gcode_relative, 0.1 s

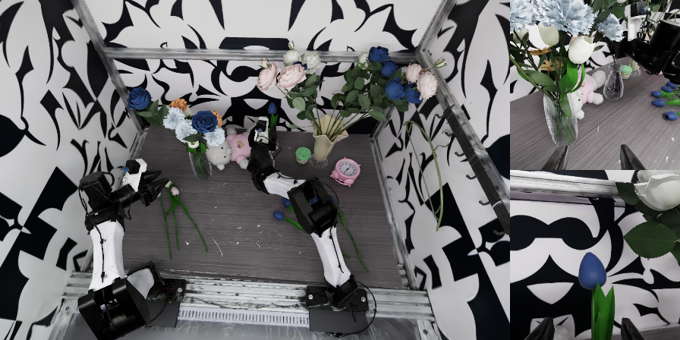R 550 -52 255, 97 -20 14, -21 -98 5, 49. L 286 280 277, 72 -67 -18, -67 -74 2, 38. Camera -164 -40 997, 56 3 -83, 5 -100 0

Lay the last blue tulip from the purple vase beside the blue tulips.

T1 G91 G1 X9.7 Y-2.6 Z1.5 A0.0 B0.0 C0.0 S49.6
T2 G91 G1 X0.0 Y0.0 Z0.0 A0.0 B0.0 C0.0 S37.8
